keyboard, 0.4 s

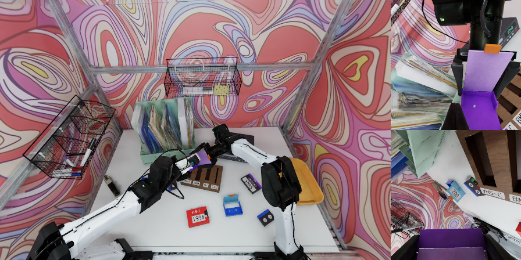R -21 693 476, -84 54 -5, 45 65 -62, 70. L -55 600 420, 48 32 82, 51 66 -56, 0. Camera 843, -2 71 70, 100 3 0

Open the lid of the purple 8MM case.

R> a8 r3 s51 i11 q15 l6 x41 L> a99 r11 w16 k3 q14 j2
